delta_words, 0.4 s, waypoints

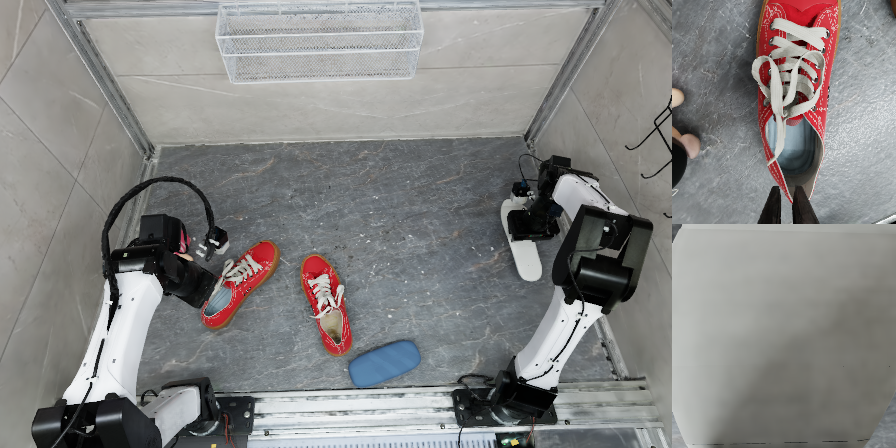R 454 864 493, 0 100 6, 100 0 4, 42. L -274 767 325, 12 96 26, 86 2 -50, 10. Camera 900, 0 85 53, 100 1 0

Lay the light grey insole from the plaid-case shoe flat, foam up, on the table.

R right 2 down 15 near 12 tipnear 4 open 34 L down 4 near 8 tipnear 3 cw 1 close 1
